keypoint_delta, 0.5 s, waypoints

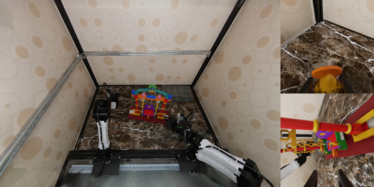R 206 746 364, -51 37 77, 36 91 -21, 29. L -322 849 674, -53 43 73, 81 -1 59, 40. Camera 897, 0 76 65, 100 0 0

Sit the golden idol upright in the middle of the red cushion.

R500500500498496501502504499 L564474378538486514550489549
